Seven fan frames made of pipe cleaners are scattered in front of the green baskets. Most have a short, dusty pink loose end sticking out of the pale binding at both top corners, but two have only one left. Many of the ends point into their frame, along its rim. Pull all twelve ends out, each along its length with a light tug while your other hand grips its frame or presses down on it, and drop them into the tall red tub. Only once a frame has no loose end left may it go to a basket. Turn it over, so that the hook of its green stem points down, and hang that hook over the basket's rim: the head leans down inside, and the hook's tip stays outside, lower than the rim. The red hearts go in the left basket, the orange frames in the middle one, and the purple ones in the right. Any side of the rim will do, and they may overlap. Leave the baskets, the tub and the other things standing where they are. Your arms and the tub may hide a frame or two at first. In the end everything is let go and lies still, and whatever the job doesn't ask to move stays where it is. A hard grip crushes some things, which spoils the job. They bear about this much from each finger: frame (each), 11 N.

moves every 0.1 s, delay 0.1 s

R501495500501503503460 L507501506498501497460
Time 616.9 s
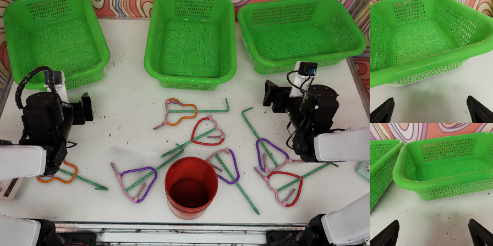C563 R574655362496535594600505502091 L424660350488543589599509509091

R503490499502505506460 L515502511497502495460
R505485499503507510466 L528500518495503491460
R506480498504509512486 L537498523494504488470
R506477498505510513493 L541499523493504486479
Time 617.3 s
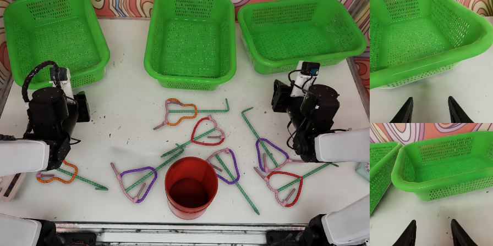C563 R575654362498534594600510499042 L430660352492546588600505506036

R505483498504508510500 L529503515493502489494
R504485497503508511500 L531503508492502490500
R504485496503509512500 L534500504491502490500
R504481496504510513500 L543493507492503489500
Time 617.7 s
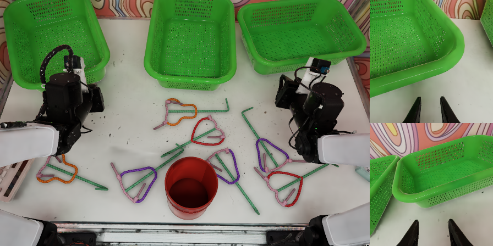C563 R576649362502531595598520492039 L441659357501552586600495502023

R503482497505508510500 L532493507494502491500
R505483497505508511500 L530491502494501492500
R505483496505509512500 L532491498493501492500
R505480495506510513500 L538486497493502491500
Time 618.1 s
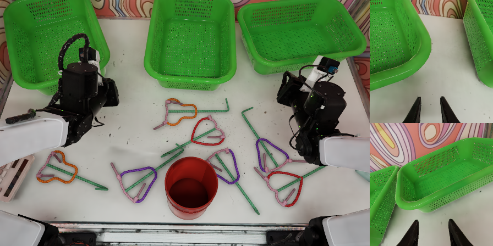C563 R577645361506527596595529486039 L452656358509556582599487498023

R504481496505508511500 L532484499496502493500
R506481496505508511500 L530483498495500492500
R508481495506509512500 L532482497493500492500
R508478495507510514500 L539478498492500490500
